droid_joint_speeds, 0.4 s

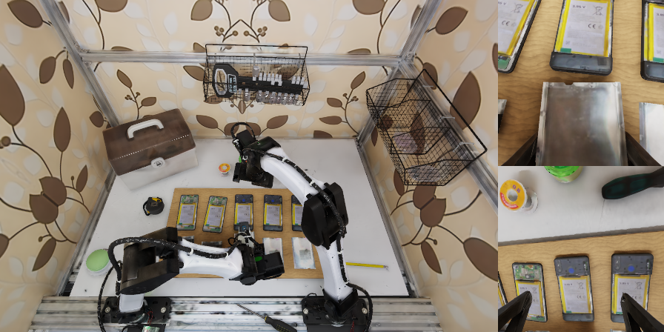R joints 34 123 114 -68 5 42, 393 -48 136, 24 7 -97, -13 -98 -11, 88. L joints -77 113 67 -37 -40 -81, 184 -27 34, 64 5 -76, 11 -99 2, 71. Camera -123 -33 894, 61 0 -79, 0 -100 1

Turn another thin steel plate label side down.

[0.00, -0.01, -0.01, 0.04, 0.00, 0.01, 0.03, 0.00, -0.01, -0.01, 0.00, 0.00, 0.00, 0.28]
